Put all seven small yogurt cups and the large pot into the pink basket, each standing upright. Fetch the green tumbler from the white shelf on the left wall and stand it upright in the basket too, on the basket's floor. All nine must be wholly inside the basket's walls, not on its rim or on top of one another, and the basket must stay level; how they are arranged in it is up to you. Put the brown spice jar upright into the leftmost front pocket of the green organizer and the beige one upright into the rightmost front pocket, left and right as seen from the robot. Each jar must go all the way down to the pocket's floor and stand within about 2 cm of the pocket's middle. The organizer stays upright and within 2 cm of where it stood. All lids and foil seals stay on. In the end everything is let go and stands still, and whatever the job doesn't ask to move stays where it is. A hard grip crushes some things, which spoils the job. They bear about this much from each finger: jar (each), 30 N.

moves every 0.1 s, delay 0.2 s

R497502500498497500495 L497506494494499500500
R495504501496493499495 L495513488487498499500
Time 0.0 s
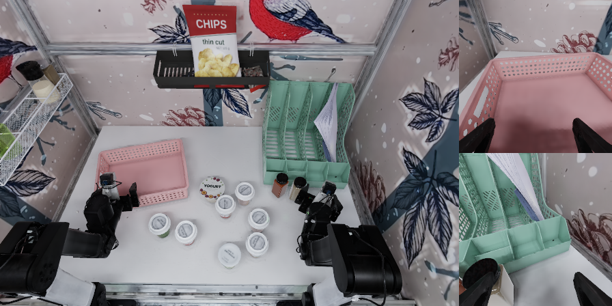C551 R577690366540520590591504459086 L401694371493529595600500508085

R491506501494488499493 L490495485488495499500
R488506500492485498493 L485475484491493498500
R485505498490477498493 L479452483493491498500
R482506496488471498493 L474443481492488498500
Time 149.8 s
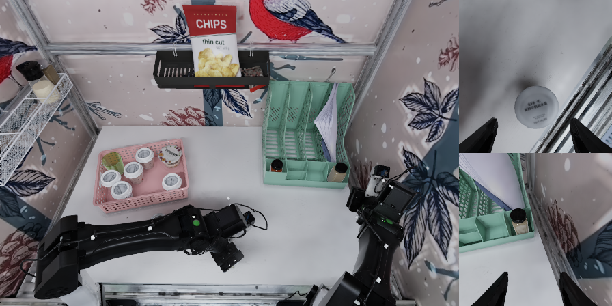C551 R602674355525558577596497472054 L497693317531594515554495416079

L501503500
L501503500
L501503499
L501503499
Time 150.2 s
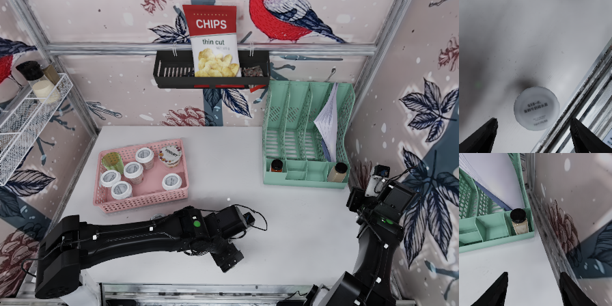C551 R602674355525558577596497472054 L497694317531594515554495416079

L501502500
hold
hold
hold
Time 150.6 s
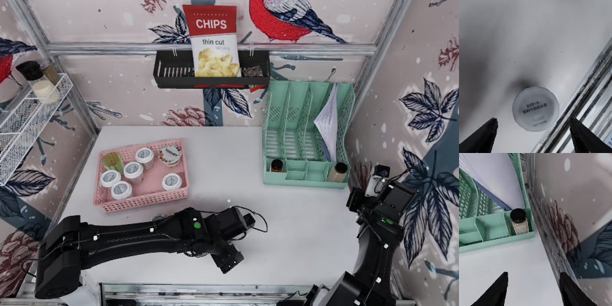C551 R602674355525558577596497472054 L497694317531594515554496416079

hold
hold
hold
L503504499500499499506
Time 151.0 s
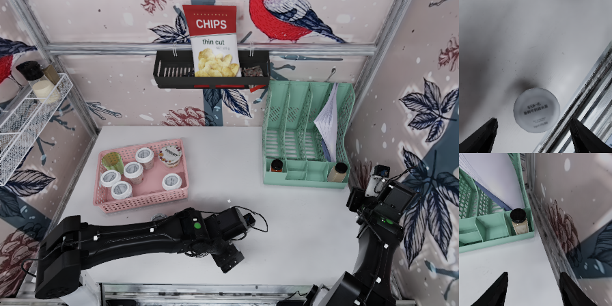C551 R602674355525558577596497472054 L498694317531594516554497416079

L507508499501499497506
L507516499501500497500
L506520500
L504520501
L503518501500500498500
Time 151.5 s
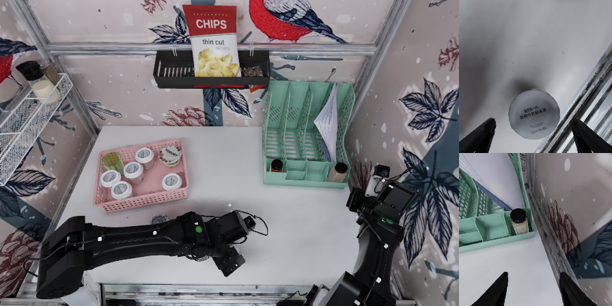C551 R602674355525558577596497472054 L498698316532593517555496416084

L501513500500500499500
L499509500500500500500
L500504500
hold
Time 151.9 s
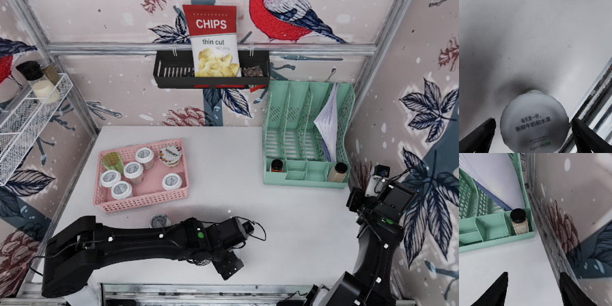C551 R602674355525558577596497472054 L497705316531594516555497416084

hold
hold
hold
hold
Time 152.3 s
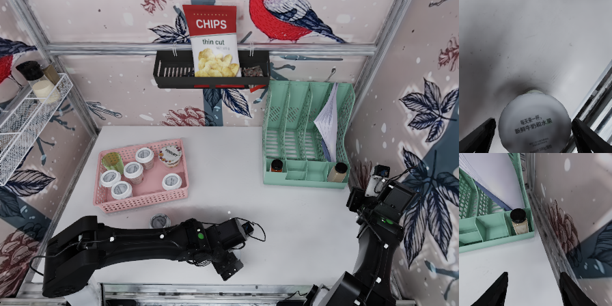C551 R602674355525558577596497472054 L497706316531594516555497416084

L500500500500500500495
L500500500500500500495
L500500500500500500493
L500500500500500500493
L500500500500500500493
L500500500500500500493
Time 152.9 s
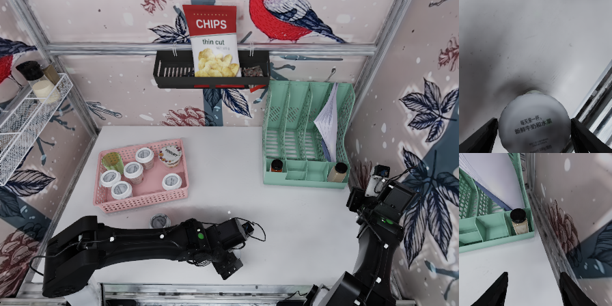C551 R602674355525558577596497472054 L497706316531594516555497416077

L500500500500500500493
L500500500500500500493
L500500500500500500493
L500500500500500500495
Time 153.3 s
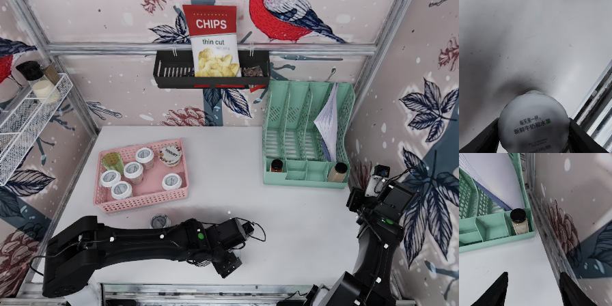C551 R602674355525558577596497472054 L497706316531594516555497416068

L500500500500500500495
L500500500500500500506
hold
hold
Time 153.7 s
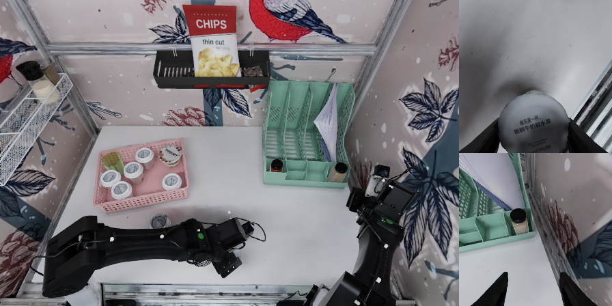C551 R602674355525558577596497472054 L497706316531594516555497416067

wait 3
L492495498499496503500
L485490497498493506500
L479472496497488508500
L475455497497484509500
L475433506500480505500
L474419513502477501500
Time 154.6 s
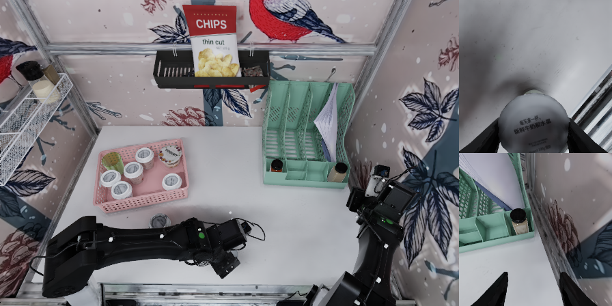C551 R602674355525558577596497472054 L494704315524596516560498420067

L469420526503476498500
L463429536503476496500
L452448552503476497500
L446462559503477497500
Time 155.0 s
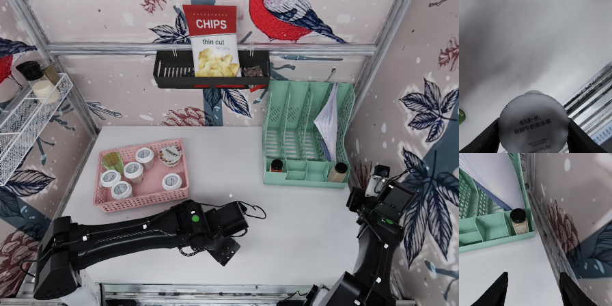C551 R602674355525558577596497472054 L491684319521595521575498434067

L442473563503479498500
L443477564504480497500
L443479562504482497500
L444480561503483497500
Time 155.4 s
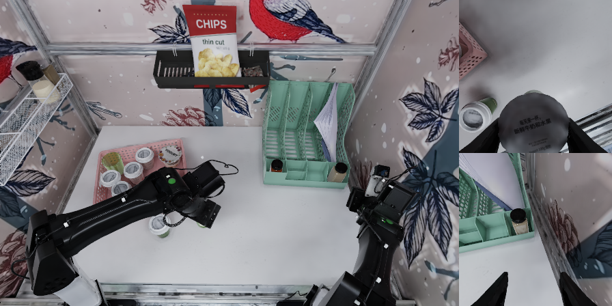C551 R602674355525558577596497472054 L474677340514595527591498458067

L445483561502483497500
L446489561501483498500
L446494560500483499500
L446495559499483499500
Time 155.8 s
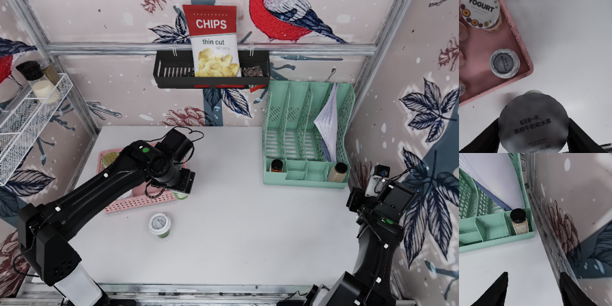C551 R602674355525558577596497472054 L454673361508594533598498481067

L451494559501483498500
L455494558503483498500
L465504551505487497500
L473512546507490497500
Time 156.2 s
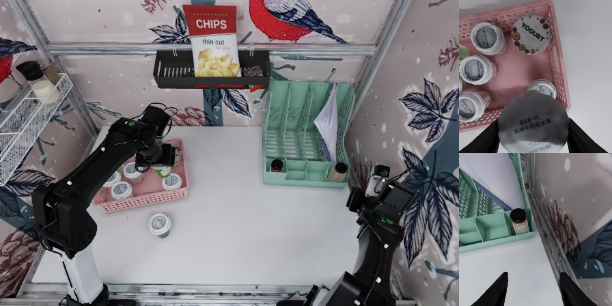C551 R602674355525558577596497472054 L436674383500594534600498504067

L482526532506494497500
L490534525507497498500
L495536512504499498500
L497532506502500499500
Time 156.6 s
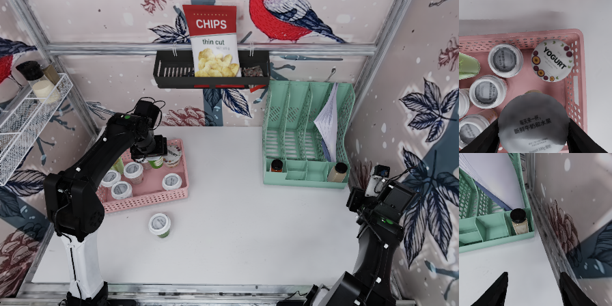C551 R602674355525558577596497472054 L427682395497593536599497515067

L497517505502500499500
L497509504502500499500
L497503504
L497500503
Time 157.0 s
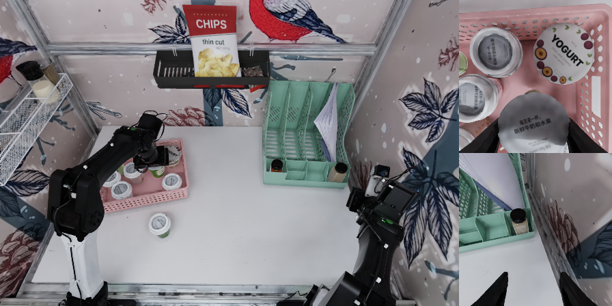C551 R602674355525558577596497472054 L427694394497594533599498515067

L497497504
L497496504
L497495503
L497496503
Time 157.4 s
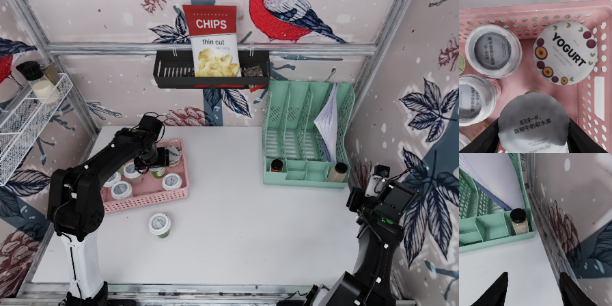C551 R602674355525558577596497472054 L427695394497594534599498515067

L497496502
L499496502
L500496501
L501497500
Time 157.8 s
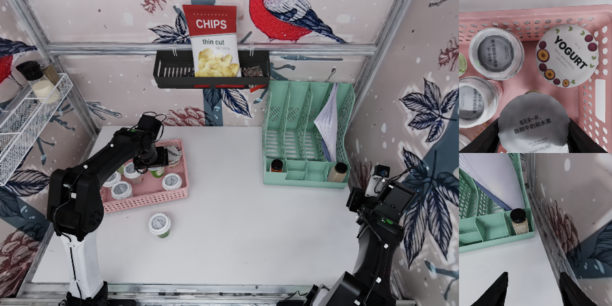C551 R602674355525558577596497472054 L426695394497594534599498516067

L501497500
L501497500
L500497500
L500497500
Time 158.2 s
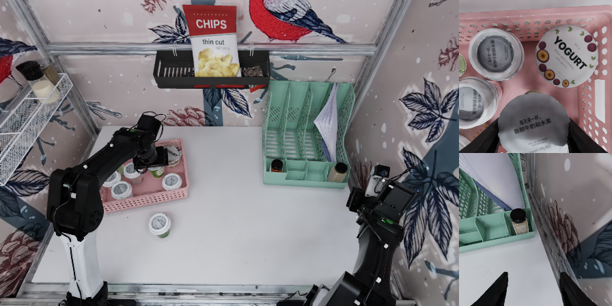C551 R602674355525558577596497472054 L426695395497594534599497516067

L500497500
L500497500
L500497500
L500497500
L500497500
L500497500
L500497500
L500497500
L500497500
L500498500
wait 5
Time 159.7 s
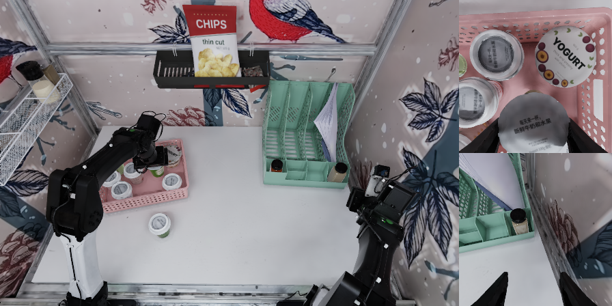C551 R602674355525558577596497472054 L426694395497594535599497515067

L502507506501500499500
L504513512503500499500
L504524513
L504535512
L503539505497500500500
L502539500495500501500
L502533498494500501500
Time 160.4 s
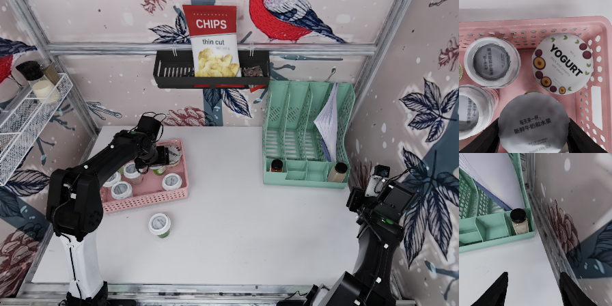C551 R602674355525558577596497472054 L426696397498592539599495515067

L501526498495499501500
L502522500496499501500
L502521500496500500500
L501521500496500501500
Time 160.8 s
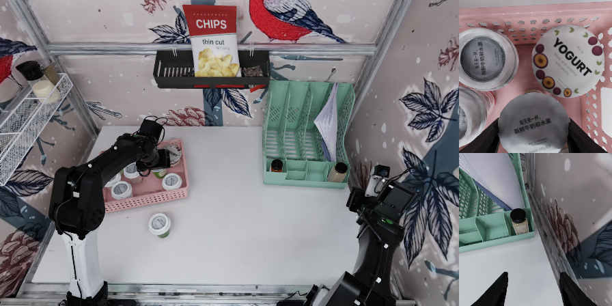C551 R602674355525558577596497472054 L426700397498593538599496515067

L501521500496499501500
L501518499497500500500
L500510500
hold
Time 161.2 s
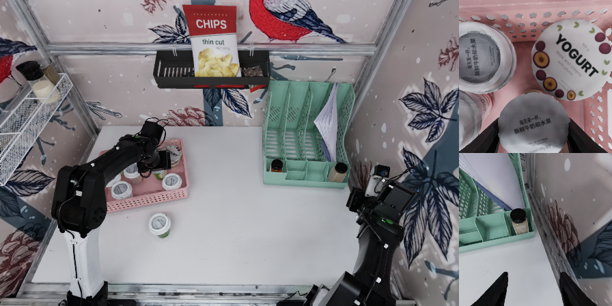C551 R602674355525558577596497472054 L426704397498594535599497515067

L501502499
L501502498
L500502498
L500502498
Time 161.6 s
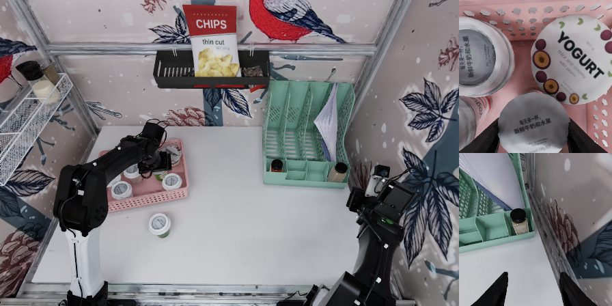C551 R602674355525558577596497472054 L427705397498593535599497515067

L500501498
L500501498
L500501498
L500501498
L500501498
L500501498
L499501498
L499501498
L499501498
L500501498
L500501498
L500501498
L499501498499499501514
L499501498499499501511
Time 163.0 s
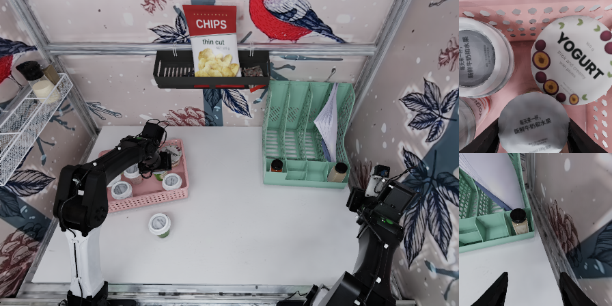C551 R602674355525558577596497472054 L427705398498593536599497515067

L500500499499500501506
L500497503
L500496504
L500496505
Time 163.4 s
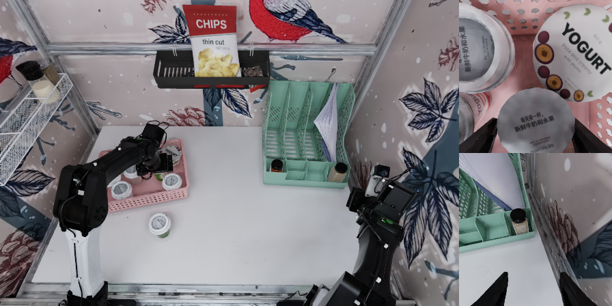C551 R602674355525558577596497472054 L426706396497594534599497516078

L500496505
L500496505
L499493498499500501500
L497490490495500501500
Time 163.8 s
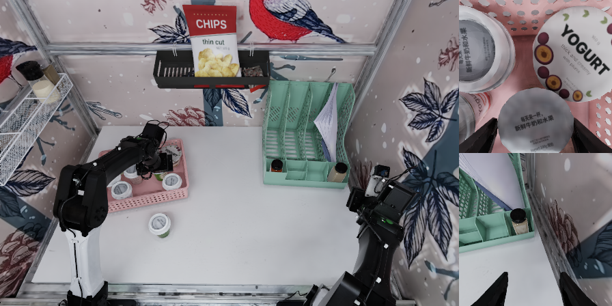C551 R602674355525558577596497472054 L426706396498594534599497516078

L497476489495500501500
L498462489496500501500
L502455490500502500500
L504454489503504500500
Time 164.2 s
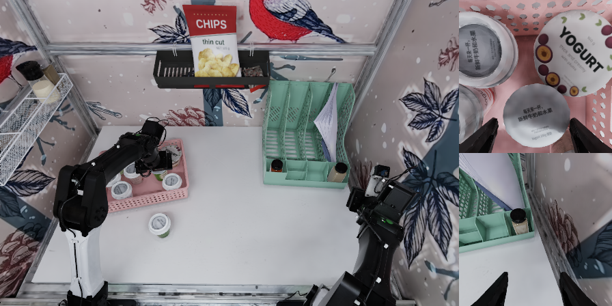C551 R602674355525558577596497472054 L426702396497595531599498516078

L508463475505510499500
L513466466507515499500
L517474444505521498500
L520480433504524498500
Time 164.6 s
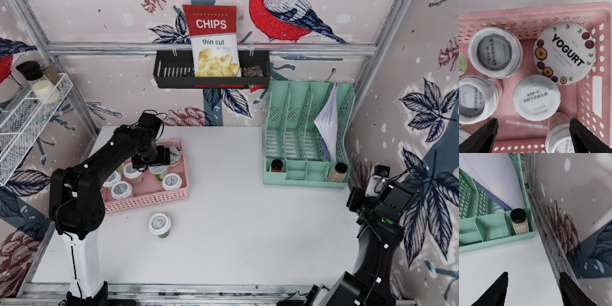C551 R602674355525558577596497472054 L427693392498595532599498513078

L520487423503525498500
L520489420503525498500
L519490426503524497500
L519491433504523497500
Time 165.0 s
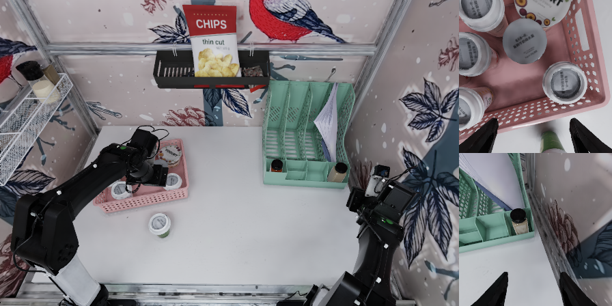C551 R602674355525558577596497472054 L430689369504595531600499491078

L517498448504520497500
L515507457504517497500
L511516473503511497500
L509521484503506497500
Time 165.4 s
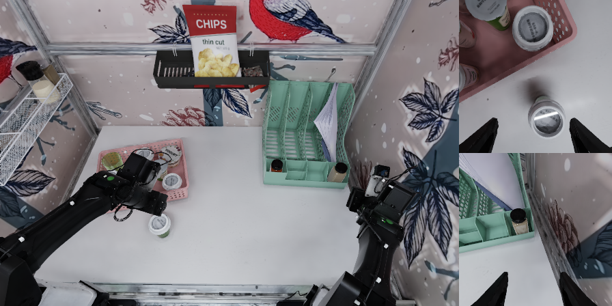C551 R602674355525558577596497472054 L435687348512594532595498470078

L507517493502503497500
L505511495502502497500
L504503498502502497500
L504500499502501497500
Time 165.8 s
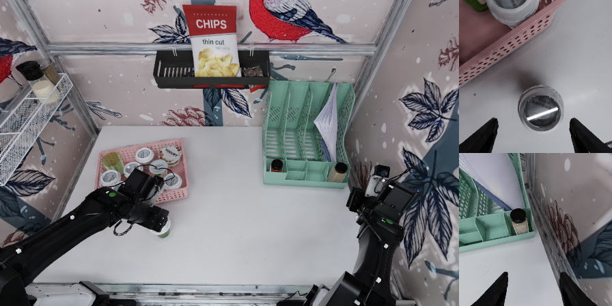C551 R602674355525558577596497472054 L436694341513595530593498464078

L504499498502501497500
L504499498502501497500
L504499498502501497500
L504499498502501497500
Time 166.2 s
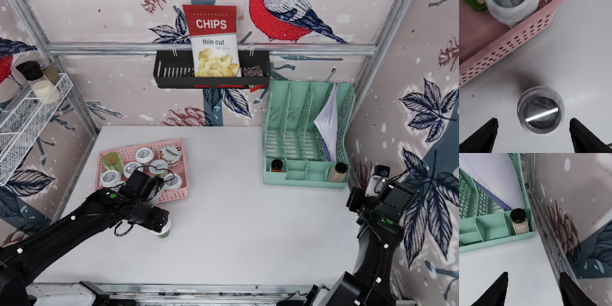C551 R602674355525558577596497472054 L436695341513594530593498464078

L503499498
L503498499
L502499500
hold
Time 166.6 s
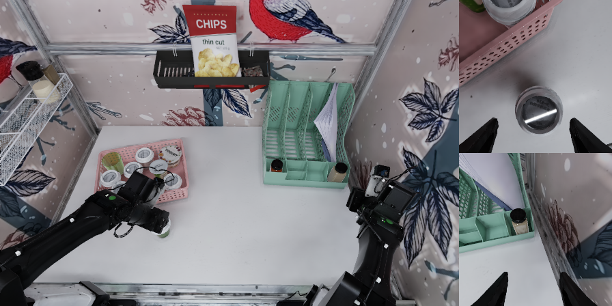C551 R602674355525558577596497472054 L437695341515594531593497463078

hold
hold
hold
L504504503501500500507
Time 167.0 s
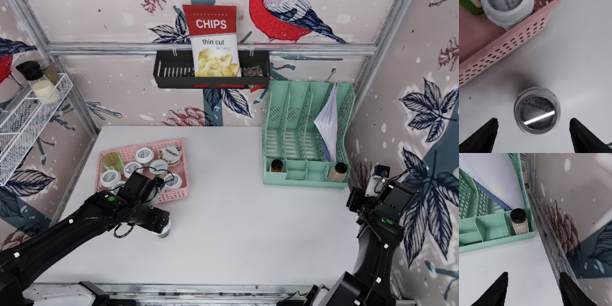C551 R602674355525558577596497472054 L437695341516593532593497463078

L508508507503500499507
L507515507
L504522507
L501525504
L500525502499500501500
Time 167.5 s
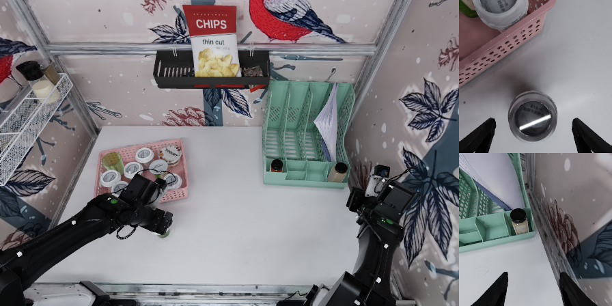C551 R602674355525558577596497472054 L439697341518592534592496462084

L499519500499500501500
L498516499498500502500
L498510500
L498507500
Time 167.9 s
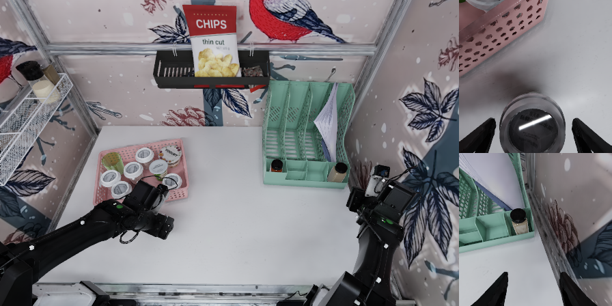C551 R602674355525558577596497472054 L439704341517593532593496462084

L498505501
L498505500
L498505500
L498504500
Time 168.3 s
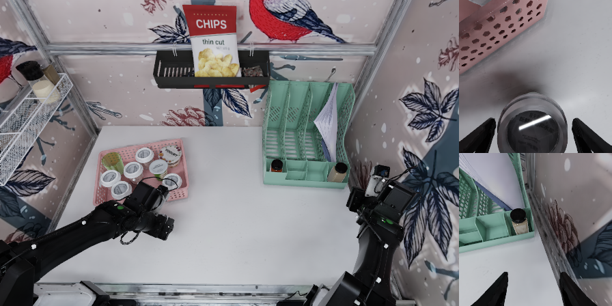C551 R602674355525558577596497472054 L439705341517593532593496462084

L498504500
L499503500
hold
hold
hold
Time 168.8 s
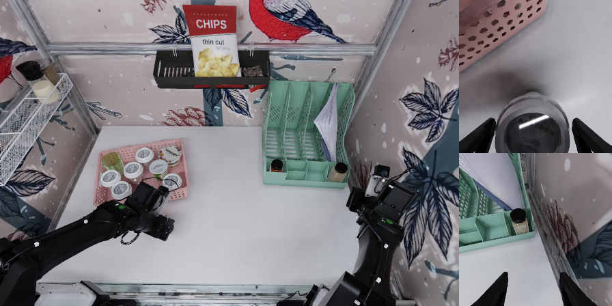C551 R602674355525558577596497472054 L439706340517594531593496462084

hold
L499499501500500500495
L499499501500500500495
L499499500500500500493
L500500500500500500493
L500500500500500500493
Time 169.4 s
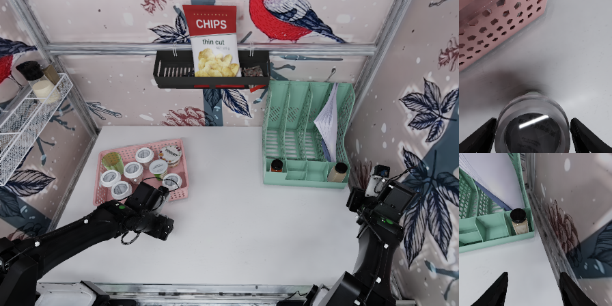C551 R602674355525558577596497472054 L439706340517594531593496462079

L499500500500500500493
L499500500500500500493
L500500500500500500495
L501499500500500500495
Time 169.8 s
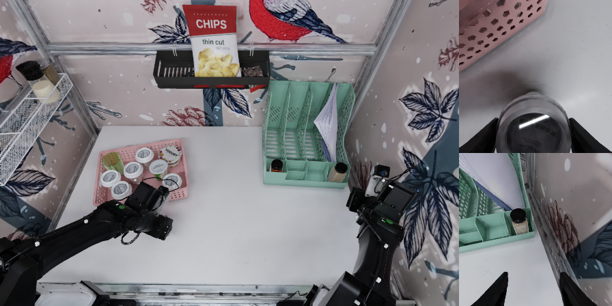C551 R602674355525558577596497472054 L438706340517594531593496462073

L500500500500500500506
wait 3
L495495493497496502500
L490490487494493504500
L486474484493487505500
L485457484494483505500
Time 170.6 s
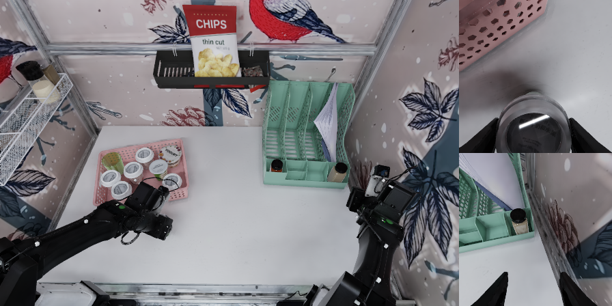C551 R602674355525558577596497472054 L438706340516594530593496463072

L487435499499479503500
L486424510502476502500
L483429525503474501500
L479441534502474501500
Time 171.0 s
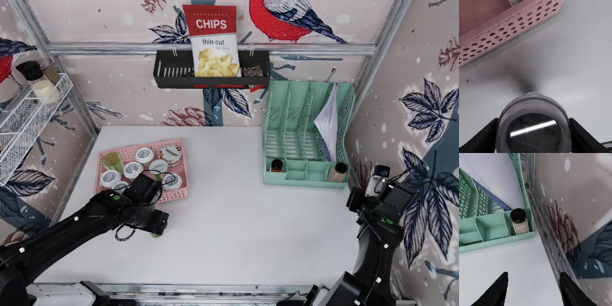C551 R602674355525558577596497472054 L436693339509596527597497477072

L470462549500473502500
L466474560501474501500
L467486565503476500500
L470494566505478500500
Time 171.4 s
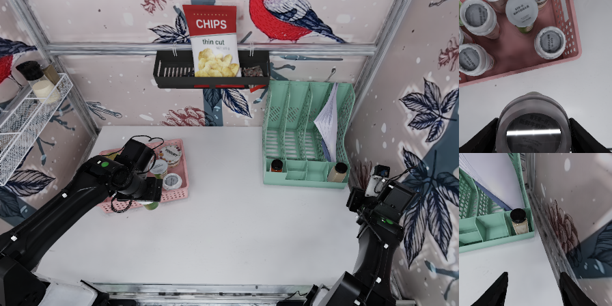C551 R602674355525558577596497472054 L432674353503594533600496502072

L477507557506484500500
L483516552508488499500
L488528537508492499500
L492535527507495500500
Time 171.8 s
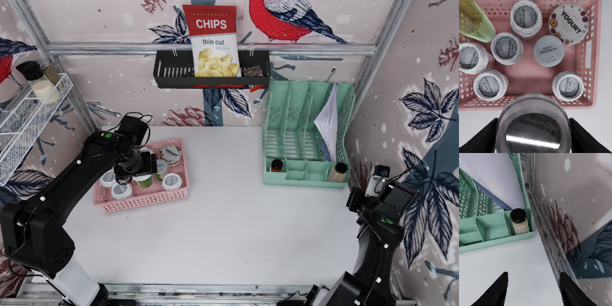C551 R602674355525558577596497472054 L423676372496594534597496522072

L494538513504497501500
L495535506502498501500
L495522504502498501500
L495512503501498501500
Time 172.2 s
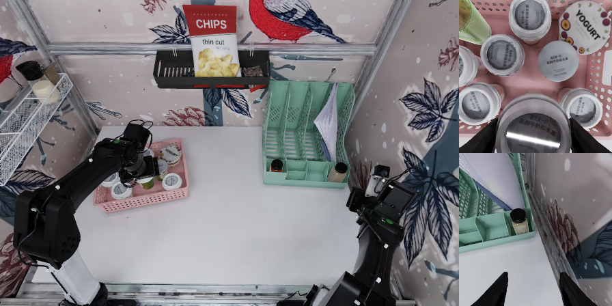C551 R602674355525558577596497472054 L421689377495594534597496525072

L496504505502498501500
L496501504502498501500
L496501503
L496501503
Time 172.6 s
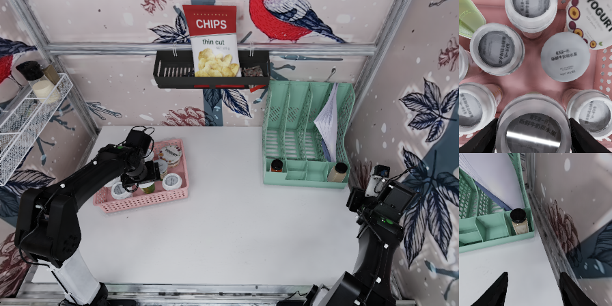C551 R602674355525558577596497472054 L421694376495594533597496525072

L496500503
L496500503
L496500502
L496501501
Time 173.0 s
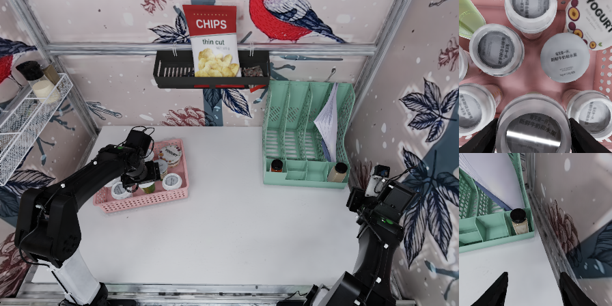C551 R602674355525558577596497472054 L421694376495594534597496526072

L498501501
hold
hold
hold
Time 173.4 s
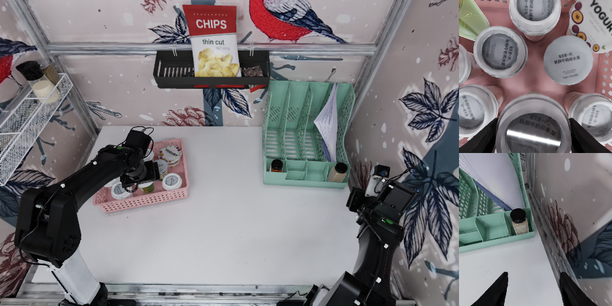C551 R602674355525558577596497472054 L420694377493594534596497527072

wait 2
L501506505502500499500
L502512509505500499500
L501523507504500499500
L500530503
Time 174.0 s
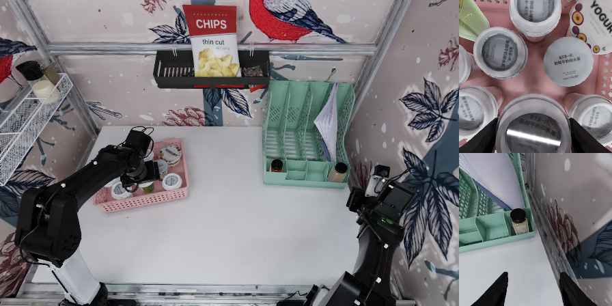C551 R602674355525558577596497472054 L420695377493593535596496527072

L500526500500500500500
L499520498498500500500
L500508500
L500503501
